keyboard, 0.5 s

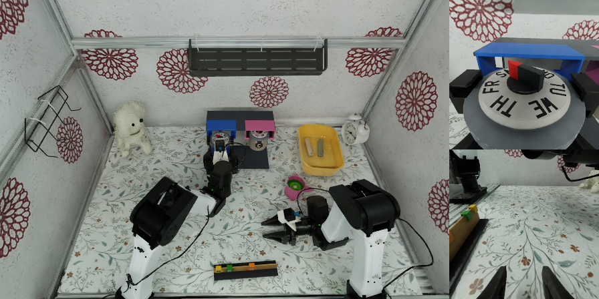R 138 856 365, -99 15 -3, -3 1 100, 41. L -14 752 622, -3 9 100, 100 -2 3, 68. Camera 897, 0 77 64, 100 0 0

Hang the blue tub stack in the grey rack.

L> w1 x40
